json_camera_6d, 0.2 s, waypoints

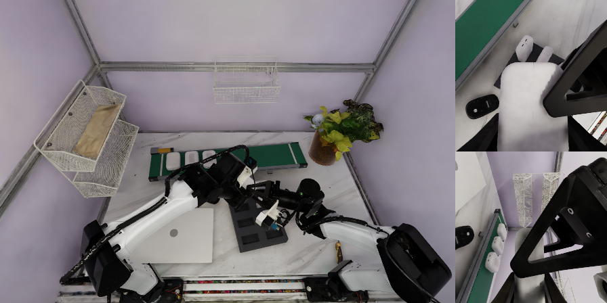R 75 131 748, -96 -20 18, 0 -66 -75, 27. L 40 132 746, 41 23 88, 67 58 -47, 60. Camera 887, 1 -64 -77
{"right": {"position": [0.075, 0.131, 0.748], "rotation": [-0.269, 0.727, -0.632, -0.001, -0.656, -0.755], "gripper": 0.027}, "left": {"position": [0.040, 0.132, 0.746], "rotation": [0.615, -0.784, -0.083, 0.672, 0.576, -0.466], "gripper": 0.060}}

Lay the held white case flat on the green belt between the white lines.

{"right": {"position": [0.075, 0.131, 0.748], "rotation": [-0.269, 0.728, -0.631, -0.001, -0.655, -0.755], "gripper": 0.012}, "left": {"position": [0.040, 0.132, 0.746], "rotation": [0.615, -0.784, -0.083, 0.672, 0.576, -0.466], "gripper": 0.045}}
